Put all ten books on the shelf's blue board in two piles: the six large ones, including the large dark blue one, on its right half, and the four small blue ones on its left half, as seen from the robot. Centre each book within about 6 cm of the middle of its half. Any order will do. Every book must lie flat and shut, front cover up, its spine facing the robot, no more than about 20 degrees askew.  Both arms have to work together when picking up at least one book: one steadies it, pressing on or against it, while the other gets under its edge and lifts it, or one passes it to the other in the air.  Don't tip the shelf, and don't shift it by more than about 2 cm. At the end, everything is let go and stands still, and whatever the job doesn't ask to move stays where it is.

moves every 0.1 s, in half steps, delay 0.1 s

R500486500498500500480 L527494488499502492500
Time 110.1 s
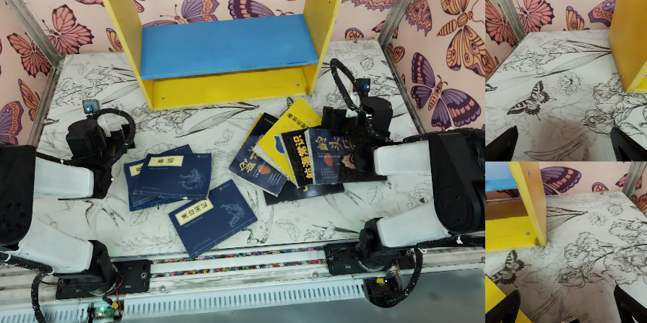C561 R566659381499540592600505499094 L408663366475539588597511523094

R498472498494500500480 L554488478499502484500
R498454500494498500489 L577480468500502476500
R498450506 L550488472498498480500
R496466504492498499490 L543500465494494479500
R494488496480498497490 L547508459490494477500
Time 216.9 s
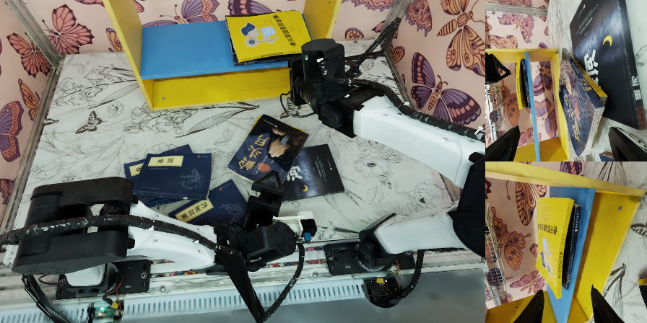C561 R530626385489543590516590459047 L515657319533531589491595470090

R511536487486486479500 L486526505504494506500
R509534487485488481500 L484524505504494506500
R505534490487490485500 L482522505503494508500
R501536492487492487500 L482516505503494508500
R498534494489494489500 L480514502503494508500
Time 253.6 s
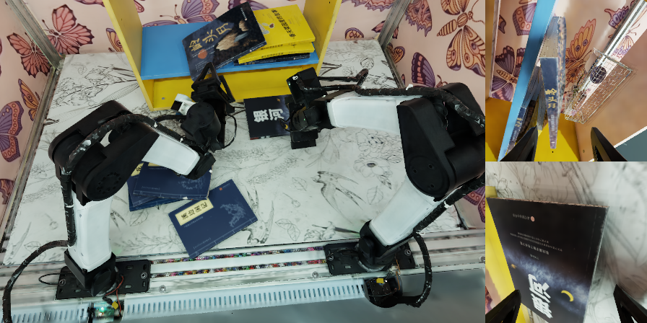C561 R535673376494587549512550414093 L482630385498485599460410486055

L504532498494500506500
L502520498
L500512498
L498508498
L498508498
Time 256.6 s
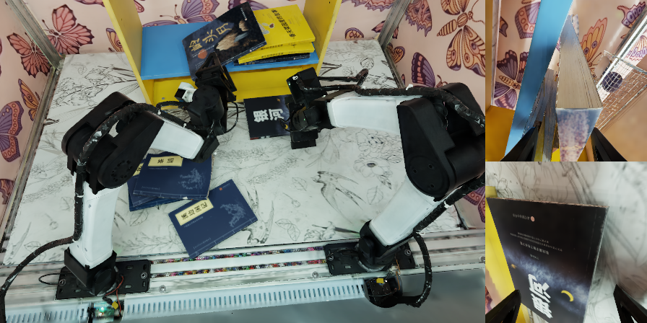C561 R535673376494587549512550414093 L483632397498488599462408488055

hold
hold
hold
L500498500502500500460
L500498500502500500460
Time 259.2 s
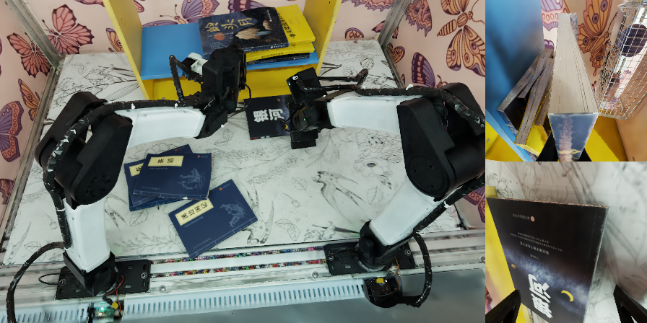C561 R535673376494587549512550414093 L495622399509508599497400508013

L526472500505498508490
L524468498506498506490
L522468498506498504490
L520470498506498504490
L518472497506496504490
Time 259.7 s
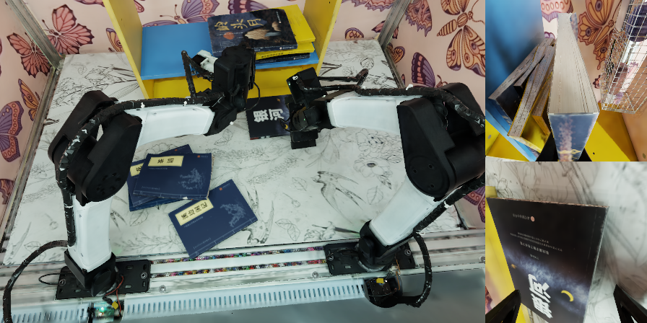C561 R535673376494587549512550414093 L501623400510509599500400509013

L516472497506496504490
L510472495506496504490
L504472494506496504490
L502472494506496504490
L502472494506498504490
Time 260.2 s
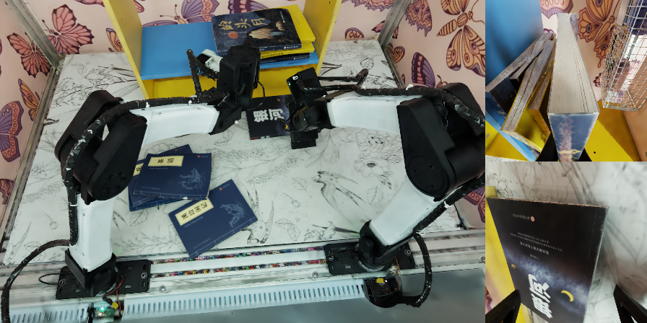C561 R535673376494587549512550414093 L503622400510510599501400510013

L500474494506498504490
L500474494506498504490
L500474494506498504490
L500476496506498502490
L498478498
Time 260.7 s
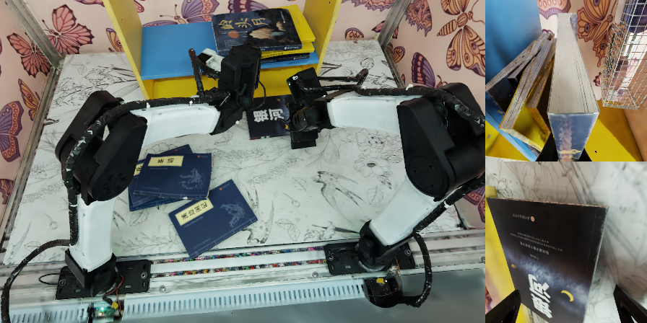C561 R535673376494587549512550414093 L503622399509509599503400509013

L498480500
L496480500504498496490
L496482500504498494490
L498482500502500494490
L498482500502500494490
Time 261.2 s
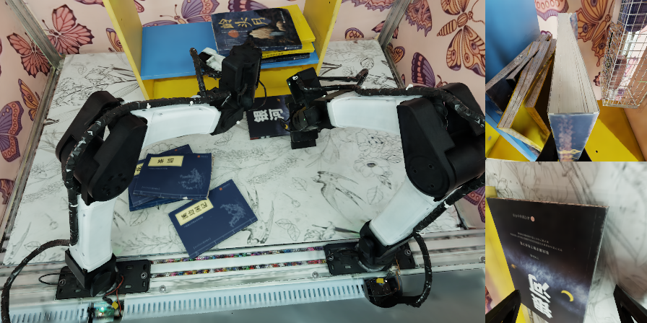C561 R535673376494587549512550414093 L503622399509509599505400508013

L500484500502500494490
L498486498
L498488498
L498490498
L498492498
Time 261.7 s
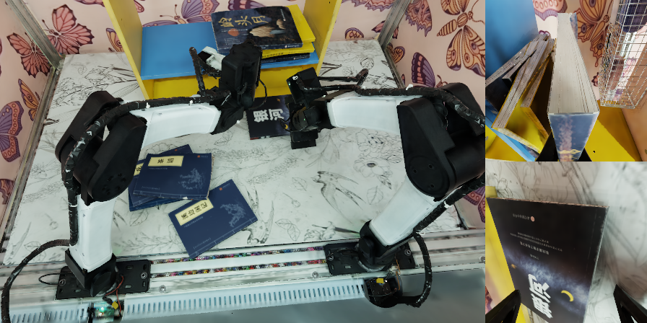C561 R535673376494587549512550414093 L503620399509508599503400508013

L498496500
hold
hold
hold
L518502523
L536500549
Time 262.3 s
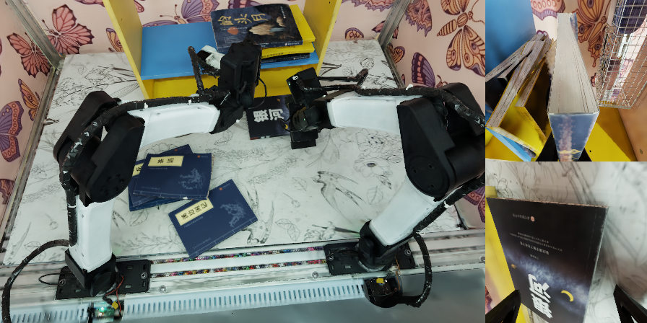C561 R535673376494587549512550414093 L503619399509507599502400507013

L542504555
L549540564491502507490
L549578564483502513490
L540586555481502515490
L523600546479502514490
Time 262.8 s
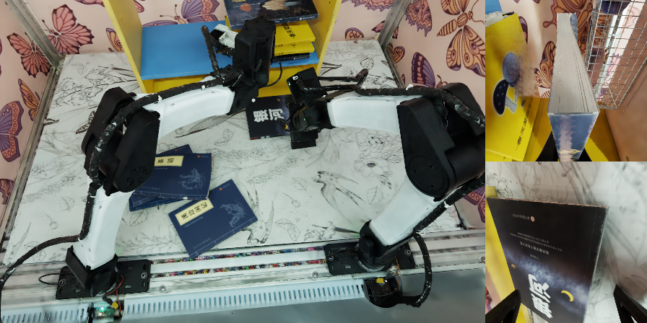C561 R535673376494587549512550414093 L512610409509501600497400502013

L507602537479502514490
L503590534481500511490
L504578526483502509514
L505564518483502509513
L505548512479502508527
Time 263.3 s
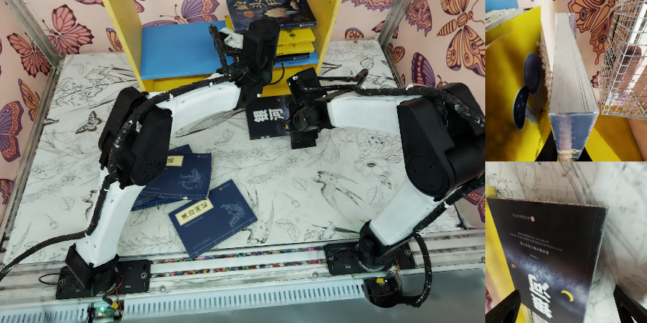C561 R535673376494587549512550414093 L513617414508508599499400508025

L505548508471502512516
L504556506463502513514
L502568502457504517506
L500584496450504518500
L499598492444504520500
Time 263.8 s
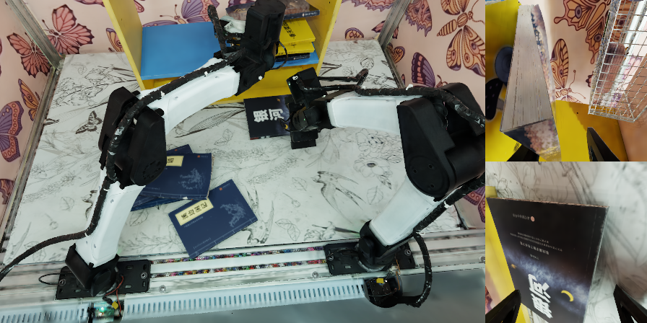C561 R535673376494587549512550414093 L514609414510515598497401515047

L497608492446502522500
L497618490448502522500
L495628486450502524500
L495626488454502523500
L495618492462500521500
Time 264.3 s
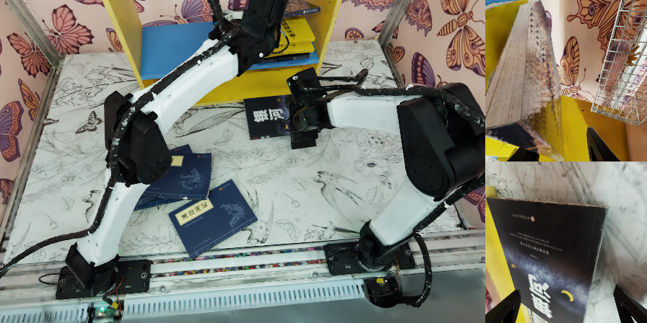C561 R535673376494587549512550414093 L514608412511531594499405532047

L494608496470500520500
L496602500475500518500
L498596502479500516500
L498594502479500516500
L500592504481502517500
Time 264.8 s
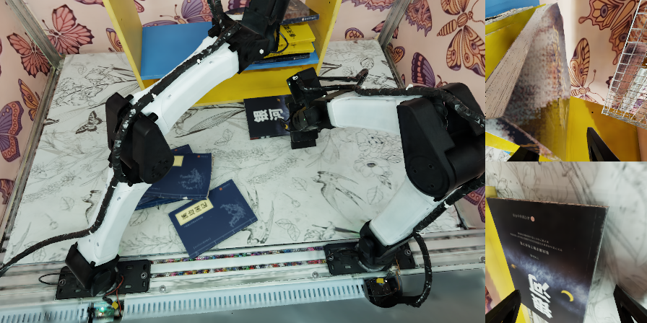C561 R535673376494587549512550414093 L513611411510537592500407538047

L498584504483502515500
L498560502487502511500
L494530500493500508500
L496512500
L496504500
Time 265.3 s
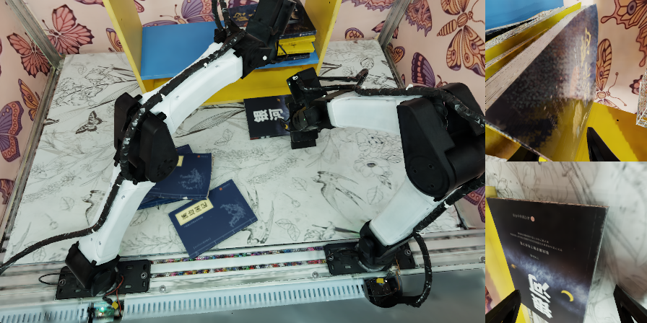C561 R535673376494587549512550414093 L514622411508545589506411545047

L498504500
hold
hold
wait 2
L500502498494512502500
L504502496486524503500
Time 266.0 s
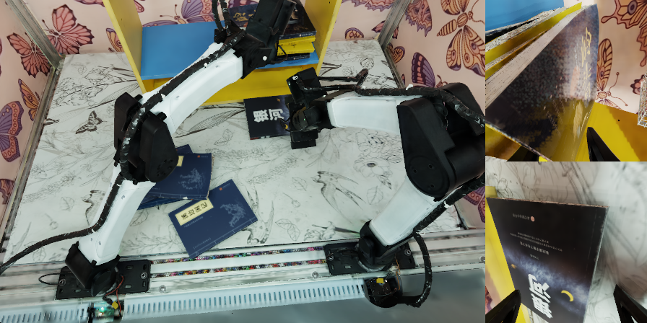C561 R535673376494587549512550414093 L514622411508545589507411545047

L507502488480534504500
L507502481478542504500
L511504465478536504500
L512504449475530506500
L509512434479522506500
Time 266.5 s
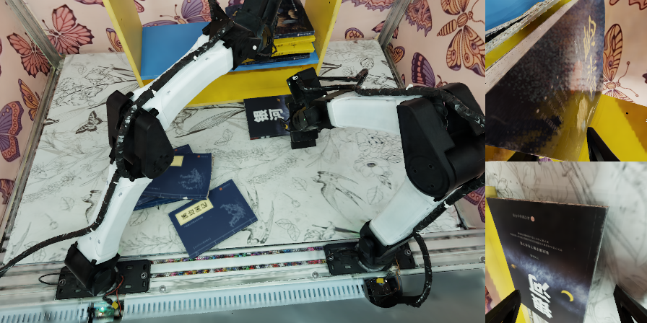C561 R535673376494587549512550414093 L513622411521552583516415550047

L506518426482516505500
L501518438486510503500
L506520446492508501500
L513500459502506494500
L511498457504506494500
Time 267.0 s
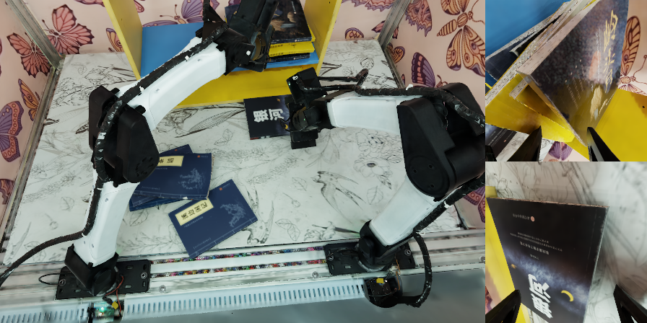C561 R535673376494587549512550414093 L511626403523558578521418554046

L513498461504506494500
L514492469509504493500
L514464479515502489500
L511438483521502486500
L513428487521502484500
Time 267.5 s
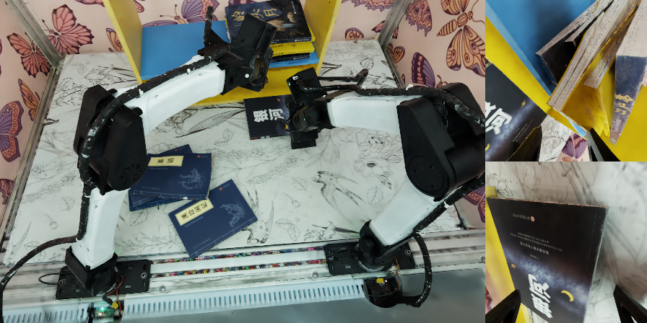C561 R535673376494587549512550414093 L511635397523560576524420556046

L511432491517502485500
L512440497515500487500
L512446497513500491500
L510452495511500491500
L511452493509502493500
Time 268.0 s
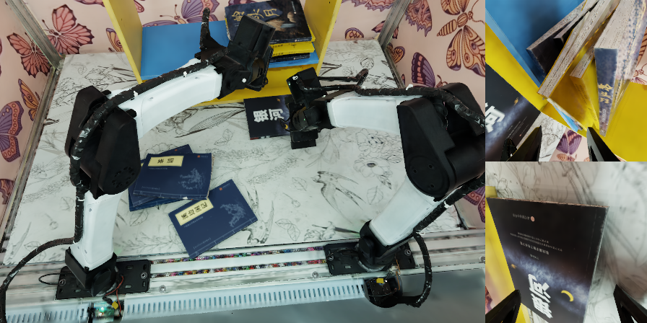C561 R535673376494587549512550414093 L511632396525556579521417551046

L508456495509502493500
L504468496506500494500
L502482500
hold
L500506500
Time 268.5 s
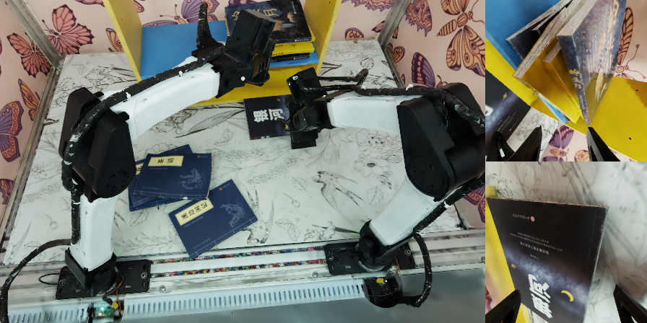C561 R535673376494587549512550414093 L512626395527551581519414548046

L500506500
L500506500
L500506500
L500506500
L500506500
L500504500
L500504500
L500504500
R499500508 L490512473502500498508
R499500516 L478520446504500498508
R497500520 L471518430508502497500
R496500528 L481502434517500489500
R495500534 L488496443521500486500
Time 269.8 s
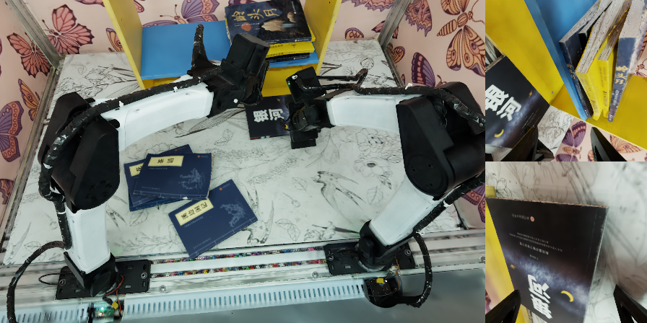C561 R535673376495587548513549414093 L508634385527554580522416549054

R495498538 L493504453521498486500
R493498538 L501522460519498487500
R493498538 L507530466519496487500
R491498537 L509536467517496487500
R494498532 L511538467517496487500
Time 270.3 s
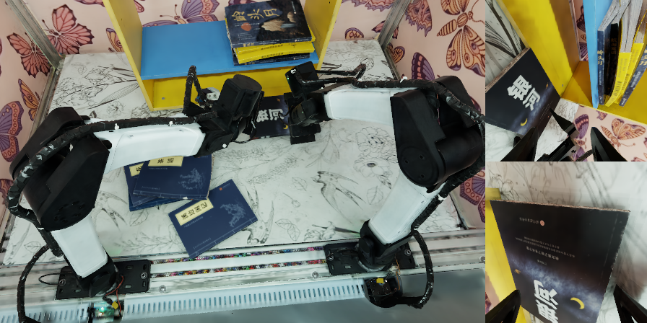C561 R535673379496588547513548413093 L507643373529547584520412542054

R494498526 L511540467517496487500
R494498522506500502500 L510546469517496487500
R494498522506500502500 L510558477515496489500
R494498522506500502500 L509564485511496493500
R495498520 L507558490509496493500
